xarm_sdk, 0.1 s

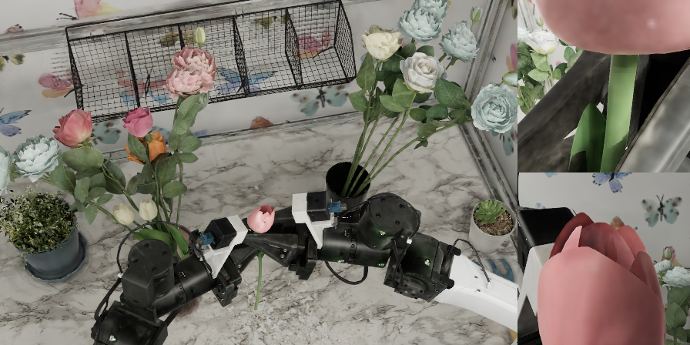R 170 67 538, 25 96 16, 96 -26 9, 20. L 177 57 488, 36 -93 -7, -93 -35 -11, 4. Camera -377 176 1460, 57 -12 -81, -21 -98 0
right.set_servo_cartesian([169.7, 67.0, 538.3, 28.9, -79.5, -133.9])
right.set_gripper_position(182)
left.set_servo_cartesian([176.6, 57.2, 487.9, -124.0, -82.6, -125.3])
left.set_gripper_position(40)

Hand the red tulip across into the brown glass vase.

right.set_servo_cartesian([161.9, 40.7, 532.8, 28.9, -80.0, -133.8])
right.set_gripper_position(191)
left.set_servo_cartesian([182.7, 61.5, 486.6, -128.5, -82.2, -120.1])
left.set_gripper_position(0)
